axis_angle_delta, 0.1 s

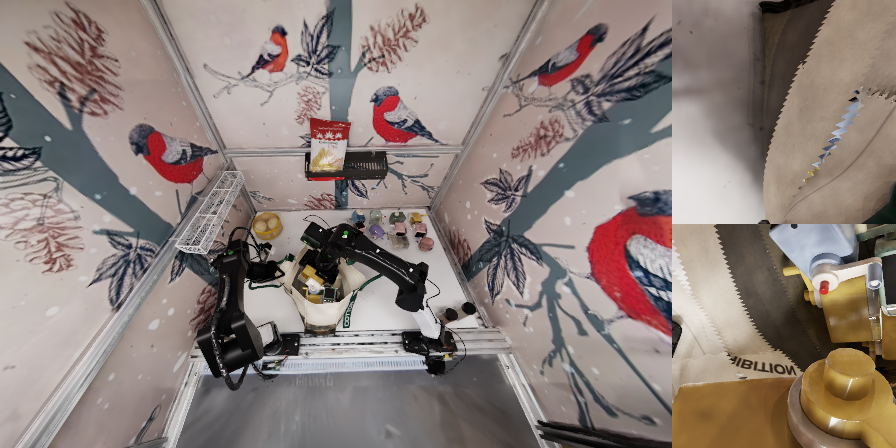R 177 137 251, -6 43 -90, -42 -83 -37, 87. L 220 281 174, 26 -53 -81, -5 -84 54, 10. Camera -120 59 884, 65 -1 -76, -2 -100 0

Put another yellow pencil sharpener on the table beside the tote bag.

right position: 2.0 -2.6 6.2; rotation: 0.56 -0.77 0.31 14.1; gripper: 4.7
left position: 0.0 0.0 0.0; rotation: -0.93 0.20 0.30 0.1; gripper: 0.5
